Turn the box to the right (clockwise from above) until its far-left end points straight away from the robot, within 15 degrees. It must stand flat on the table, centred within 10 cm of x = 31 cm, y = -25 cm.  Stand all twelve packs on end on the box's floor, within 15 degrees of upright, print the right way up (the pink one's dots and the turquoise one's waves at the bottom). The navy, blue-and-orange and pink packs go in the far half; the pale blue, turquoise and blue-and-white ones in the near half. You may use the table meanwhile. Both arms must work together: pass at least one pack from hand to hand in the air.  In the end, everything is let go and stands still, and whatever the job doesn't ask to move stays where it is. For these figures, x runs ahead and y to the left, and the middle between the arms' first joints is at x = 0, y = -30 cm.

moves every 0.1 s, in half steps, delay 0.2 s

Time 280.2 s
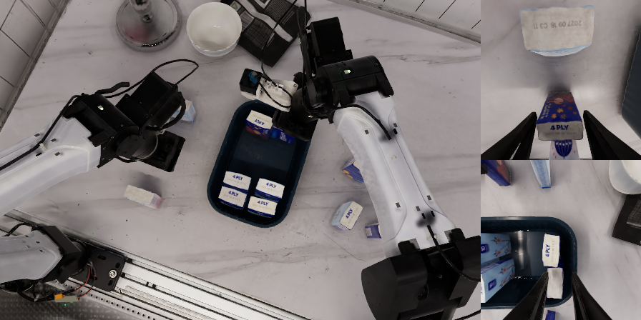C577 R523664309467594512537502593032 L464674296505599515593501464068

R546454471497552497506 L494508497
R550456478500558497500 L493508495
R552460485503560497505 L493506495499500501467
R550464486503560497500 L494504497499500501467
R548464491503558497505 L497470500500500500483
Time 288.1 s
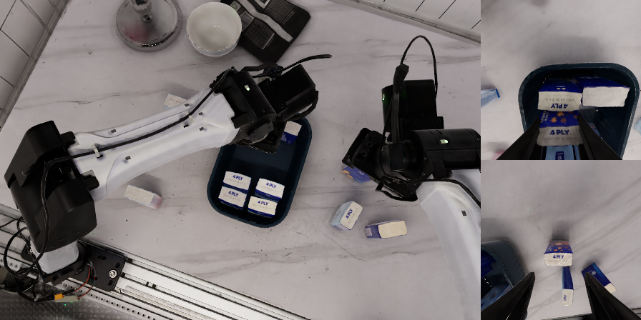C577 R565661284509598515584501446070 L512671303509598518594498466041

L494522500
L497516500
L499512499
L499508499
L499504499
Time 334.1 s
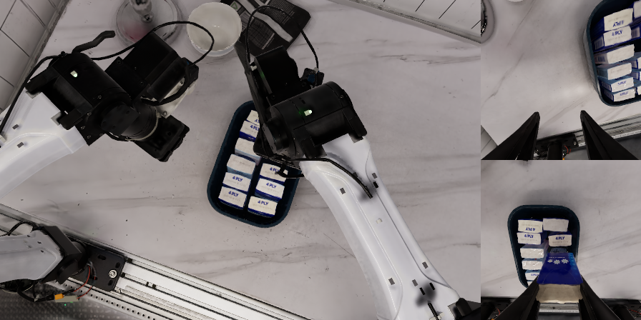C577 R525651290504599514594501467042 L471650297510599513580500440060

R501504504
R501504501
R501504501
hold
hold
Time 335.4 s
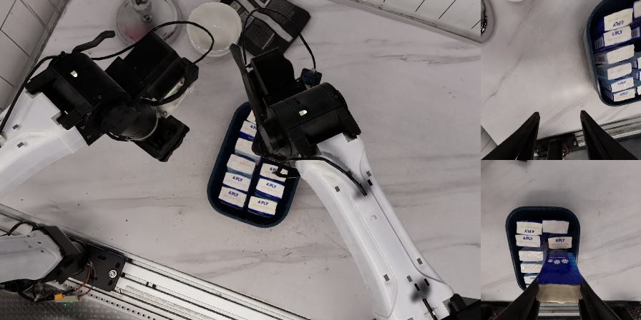C577 R525653291506599514594499467043 L471650297510599513580500440060

R501564504498496507500
R494542508501496507500
R491534511505498509500
R491528514507498507500
R493532507504498507500
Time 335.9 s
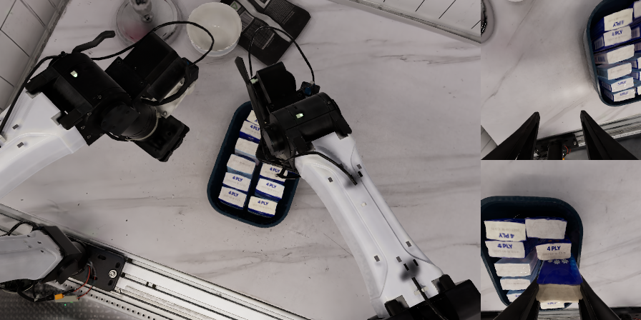C577 R526664290506599511594498467043 L471650297510599513580500440060

R493516507504498507500
R493512510504498507500
R493510507503498506500
R494514503501498507500
R494512500
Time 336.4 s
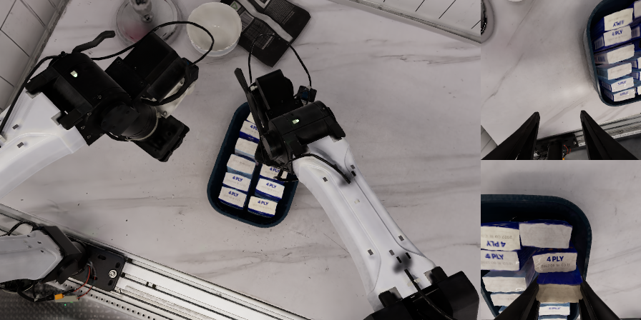C577 R526670291505599513594499467043 L471650297510599513580500440060

R494514500
R493512501
R493514501
R493512501
R494508500
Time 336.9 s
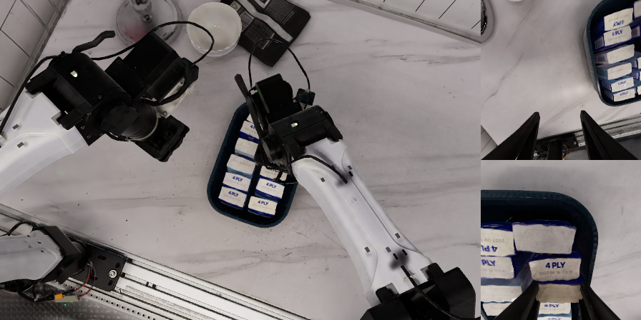C577 R526673291504599513594500467043 L471650297510599513580500440060

R496504501
R497504500
R496502498
R497502497
R497502497
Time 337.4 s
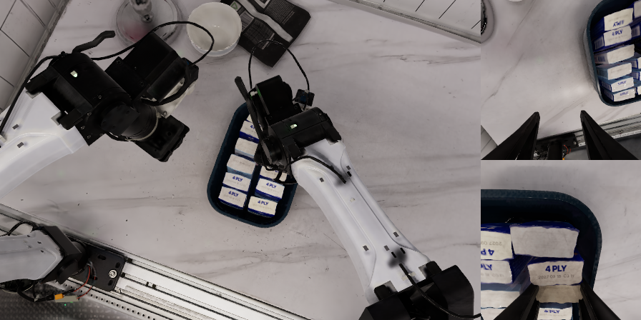C577 R526674291504599513594501467043 L471650297510599513580500440060

hold
hold
hold
hold
hold
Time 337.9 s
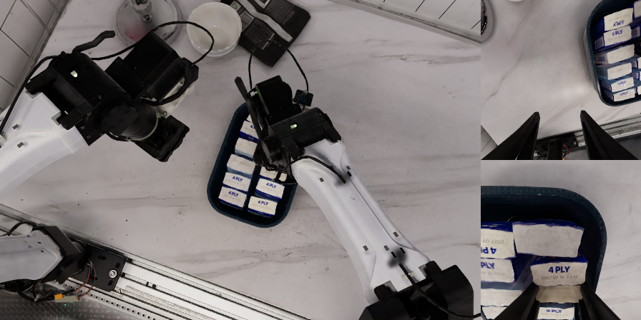C577 R525674291502599513594502467043 L471650297510599513580500440060

R500500500499500499517
R500500500500500497517
R501498501501500499511
R501498501
R503496503
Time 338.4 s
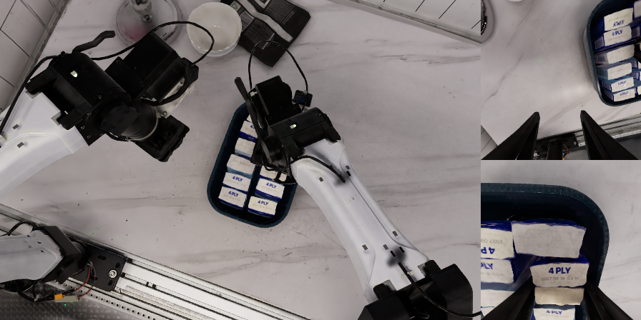C577 R525674291502599512595502468058 L471650297510599513580500440060

R501496501
R501458501
R501420501
R501408504
R504414502
R528428463500488497506
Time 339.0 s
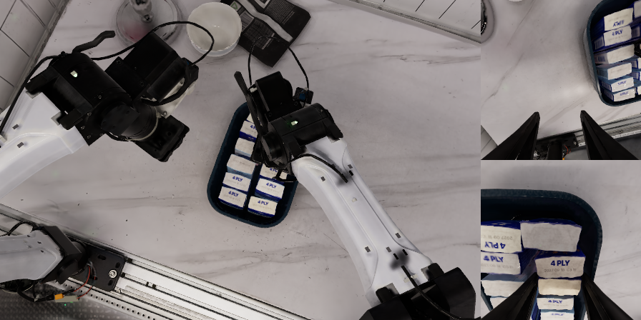C577 R524667293501599514595503468058 L471650297510599513580500440060

R547428433500474494506
R550428427504470496509
R543432444507472499506
R531450463508478500500
R525470471504482499500
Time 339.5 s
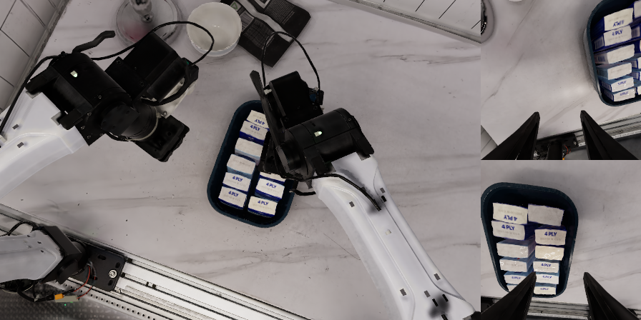C577 R530656283501599514598502479069 L471650297510599513580500440060

R519478474504484499500
R515476481506488500500
R515472484507490502500
R512472486507492502500
R513474485507492502500
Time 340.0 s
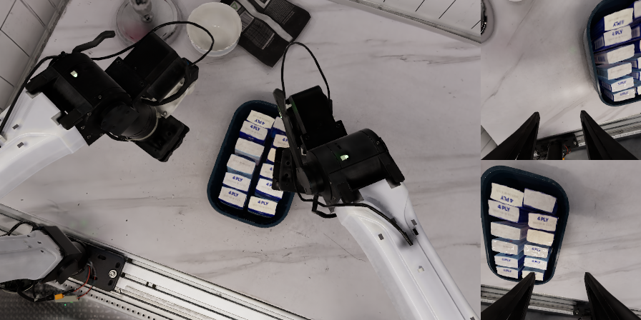C577 R533654278501599514599501488069 L471650297510599513580500440060

R513474485506492503500
R509476489504494502500
R506478495506496503500
R502482496
R502482496
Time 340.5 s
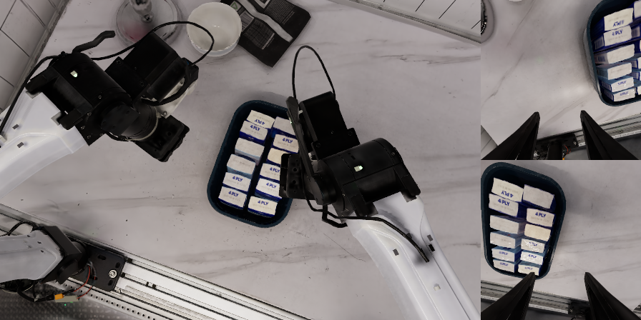C577 R535652277501599515600500492069 L471650297510599513580500440060

R502482496
R502482496
R500484497
R500492497
hold
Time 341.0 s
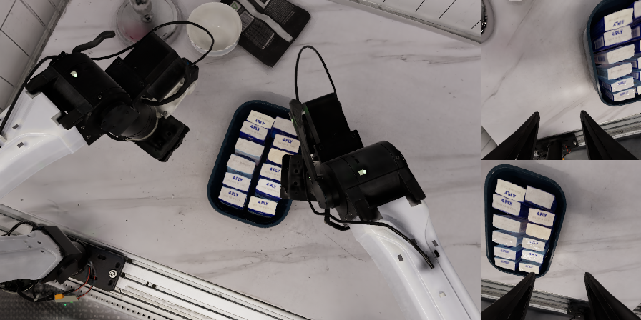C577 R535650276500598518600502493069 L471650297510599513580500440060

hold
hold
hold
hold
hold
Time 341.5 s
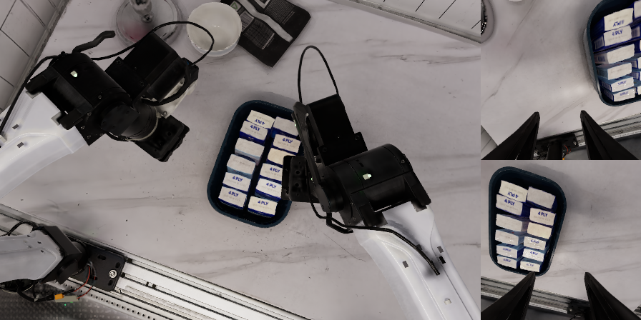C577 R535650276499598518600502493069 L471650297510599513580500440060

hold
hold
hold
hold
hold
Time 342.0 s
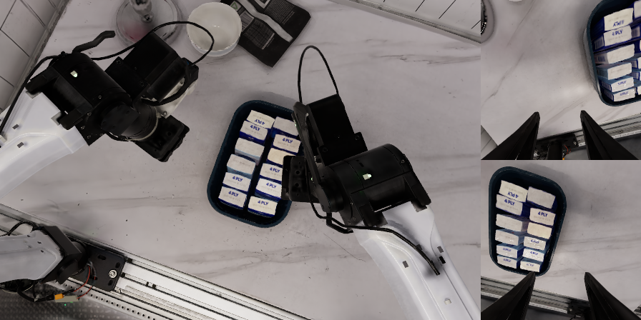C577 R535650276499598518600502493069 L471650297510599513580500440060

hold
hold
hold
hold
hold
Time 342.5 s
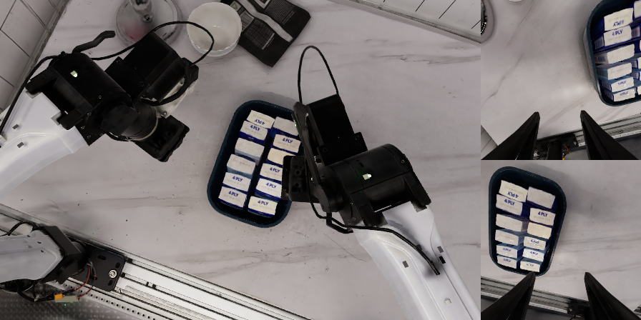C577 R535650276499598518600502493069 L471650297510599513580500440060

done
